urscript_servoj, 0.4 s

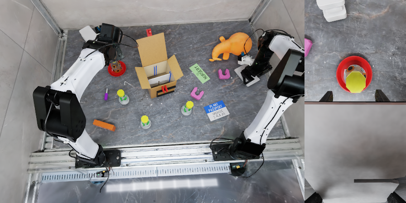R joints -20 132 99 -68 11 -46, 358 -474 16, -24 -12 -96, 44 -90 1, 81. L joints -16 104 82 -39 -18 -32, 449 231 151, 53 17 -83, 35 -94 3, 49. Camera -21 53 804, 34 0 -94, -5 -100 -2
servoj([-0.3548, 2.2969, 1.7322, -1.1889, 0.1973, -0.8040]) # right
rq_move(37) # right
servoj([-0.2776, 1.8234, 1.4395, -0.6842, -0.3180, -0.5572]) # left
rq_move(122) # left

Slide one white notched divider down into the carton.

servoj([-0.2220, 1.8949, 1.3918, -0.9799, 0.1154, -1.0090]) # right
rq_move(149) # right
rq_move(120) # left
